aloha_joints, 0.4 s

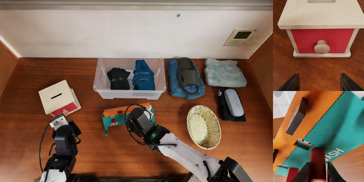R joints 43 85 44 -8 2 78, 280 10 101, 49 43 -75, -41 -65 -64, 16. L joints -2 47 11 5 -29 -17, 265 322 111, 75 46 -48, 52 -85 0, 46. Camera 60 -15 820, 47 -1 -88, 0 -100 1
[-0.033, 0.828, 0.193, 0.080, -0.499, -0.296, 0.48, 0.751, 1.479, 0.771, -0.143, 0.030, 1.370, 0.17]

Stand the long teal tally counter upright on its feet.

[-0.033, 0.828, 0.193, 0.080, -0.499, -0.296, 0.48, 0.769, 1.436, 0.765, -0.164, 0.058, 1.376, 0.02]
